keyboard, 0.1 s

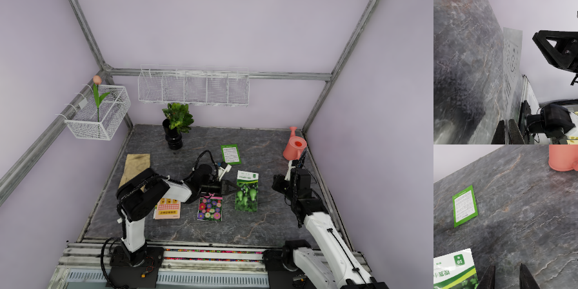R 285 711 412, -8 61 79, 91 38 -20, 24. L 107 758 383, 96 26 4, 25 -85 -46, 2. Camera 867, 2 76 65, 100 -2 0

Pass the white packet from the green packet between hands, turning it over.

L> d7 f5 s5 k7 q2 j2 x2
